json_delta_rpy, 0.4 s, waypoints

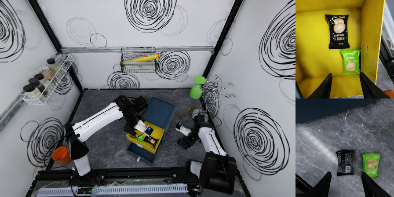R 193 -311 66, 18 20 -96, 72 -70 -1, 61. L 188 7 215, -7 -19 -98, -84 54 -4, 57. Camera -158 -36 884, 67 -3 -74, -3 -100 1

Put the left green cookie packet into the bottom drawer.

{"right": {"position": {"x": 0.1, "y": 0.0, "z": 0.1}}, "left": {"position": {"x": -3.4, "y": 1.2, "z": -15.6}, "rotation": {"roll": 3.3, "pitch": 0.8, "yaw": 0.4}, "grip": 0.60}}
